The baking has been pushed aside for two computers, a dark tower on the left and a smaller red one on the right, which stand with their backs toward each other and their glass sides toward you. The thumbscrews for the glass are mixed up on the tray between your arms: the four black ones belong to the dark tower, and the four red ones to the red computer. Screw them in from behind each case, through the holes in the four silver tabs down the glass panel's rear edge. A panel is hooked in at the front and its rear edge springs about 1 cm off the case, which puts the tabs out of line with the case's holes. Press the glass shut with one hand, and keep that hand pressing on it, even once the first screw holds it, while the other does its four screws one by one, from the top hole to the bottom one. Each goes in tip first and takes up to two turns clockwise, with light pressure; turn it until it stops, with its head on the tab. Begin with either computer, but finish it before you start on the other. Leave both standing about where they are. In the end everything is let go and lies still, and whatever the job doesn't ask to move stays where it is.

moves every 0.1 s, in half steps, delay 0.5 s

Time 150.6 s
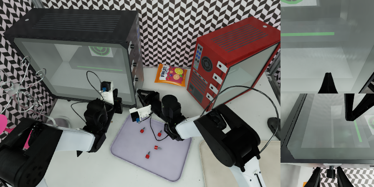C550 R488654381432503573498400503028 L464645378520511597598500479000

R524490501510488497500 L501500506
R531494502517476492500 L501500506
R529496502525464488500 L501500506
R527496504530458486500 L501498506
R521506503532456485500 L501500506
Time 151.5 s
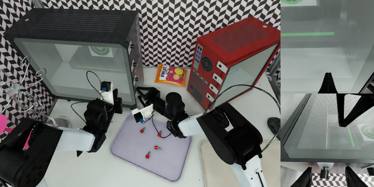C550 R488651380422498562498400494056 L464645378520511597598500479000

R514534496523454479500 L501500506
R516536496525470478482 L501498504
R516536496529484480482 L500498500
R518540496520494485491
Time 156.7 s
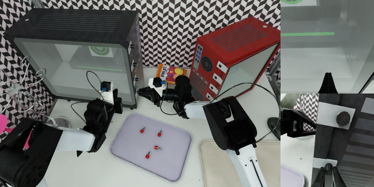C550 R488653381402499518518489598014 L464645378520511597598500479000

R495498507335502531500 L501500506
R495498507335502531500 L501498506
R495498507335502531500 L501500506
R495498507370504526500 L501500506
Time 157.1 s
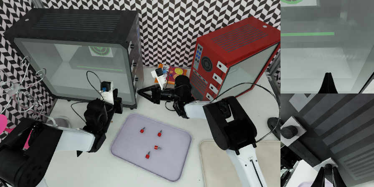C550 R488653381402500518513565575014 L464645378520511597598500479000

R495498507404504520500 L501498506
R497498506443504512523 L501498506
R497498505469504508523 L501500506
R498496502532504496527 L501500506
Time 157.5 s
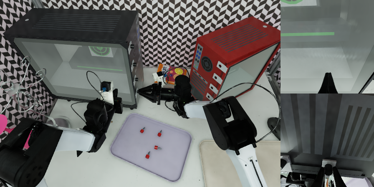C550 R488653381402500517501600505014 L464645378520511597598500479000

R497494496587500484513 L501500506
R497492492632498475506 L501498506
R497490490653498470500 L501498506
R497490490665498469500 L501498506
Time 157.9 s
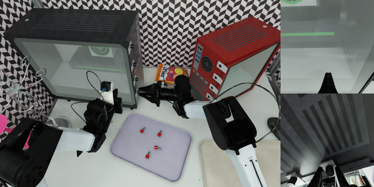C550 R488653382402501519493591459029 L464645378520511597598500479000

R497490490671498468500 L501500506
R496490488675498465500 L501500506
R496490488677498465500 L501500506
R496490488677498465500 L501500506
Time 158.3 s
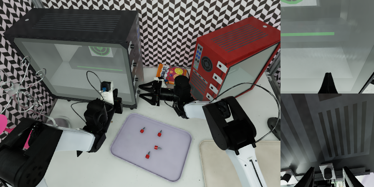C550 R488654383402501522499600491048 L464645378520511597598500479000

R496490488677496465500 L501500506
R496490488677496465500 L501500506
R496490488677496465500 L501498506
R496490488675496465500 L501500506
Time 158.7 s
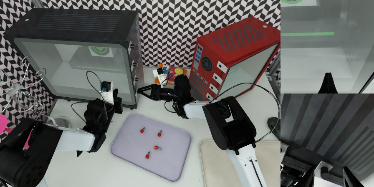C550 R488654383403501523515577562048 L464645378520511597598500479000

R496490488675496465500 L501498506
R496490488675496465500 L501500506
R496490488675496465500 L501500506
R496490488675496465500 L501500506
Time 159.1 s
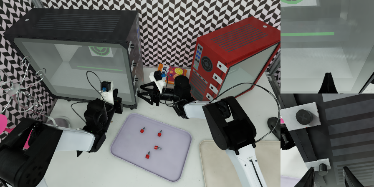C550 R488653383403500523523504597048 L464645378520511597598500479000

R496490488673496466500 L501500506
R496488488673496466490 L501500504
R496490488673496466490 L500500500
R496490488628496476495
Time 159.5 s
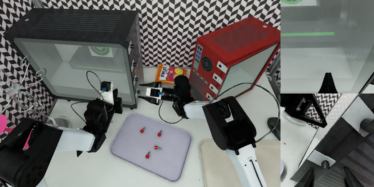C550 R488653383403500523516429568048 L464645378520511597598500479000

R496490488581494487500
R496490488544494494500
R496488488526494498500
R496490488516494500500
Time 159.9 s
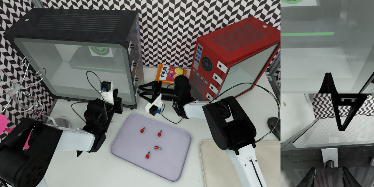C550 R488654383402500522499400495041 L464645378520511597598500479000

R496490488512494500500
R496492488508494501500
R496494488504494501500
R497494490
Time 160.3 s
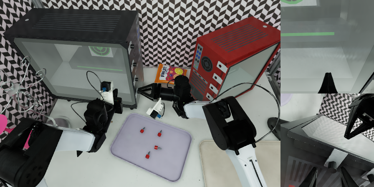C550 R488654383402500522491410457039 L464645378520511597598500479000

R499498492
R499500496
hold
hold
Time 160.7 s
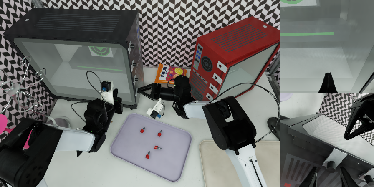C550 R488653383402499521491413452039 L464645378520511597598500479000

hold
hold
R498502500496502501468 L501500504
R496500499498502500468 L501500506
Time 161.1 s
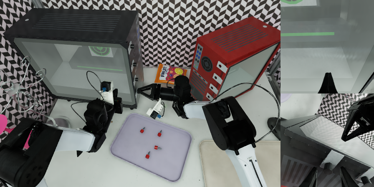C550 R488652382402498519492414450039 L464645378520511597598500479000

R494500499498500500485 L501500506
R494500497498500500495 L501500506
R494500497453498509495 L501498506
R494500497409498517495 L501500506
R494500497372496524490 L501500506
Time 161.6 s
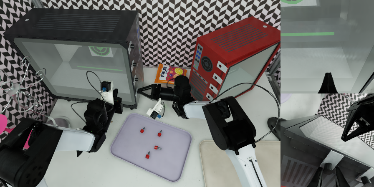C550 R488652382402498519492413451017 L464645378520511597598500479000

R494500497355496529490 L501498506
R494498497345496532490 L501498506
R494496497341496533490 L501500506
R494494497339496535490 L501498506
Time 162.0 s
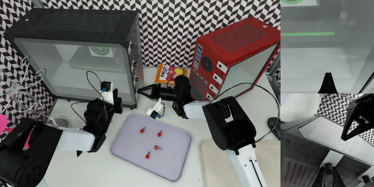C550 R488652382402498519494409460013 L464645378520511597598500479000

R494492497339496535490 L501500506
R494490497339498535490 L501498506
R494488499341498534490 L501500506
R496488501341498534490 L501500506
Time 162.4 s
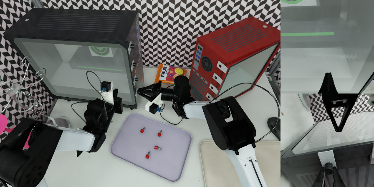C550 R488653382402499520507404527013 L464645378520511597598500479000

R496486501339498535490 L501500506
R496486503339500535490 L501500506
R497486506339502533490 L501500506
R497488506331502534490 L501500506
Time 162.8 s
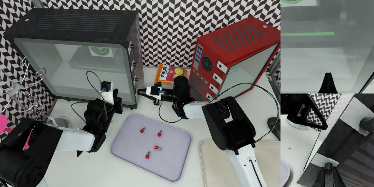C550 R488654381402500520518454587013 L464645378520511597598500479000

R497488508319502536490 L501498506
R497490510313502534490 L501500506
R498490512307502535490 L501500506
R498492512303502536490 L501500506
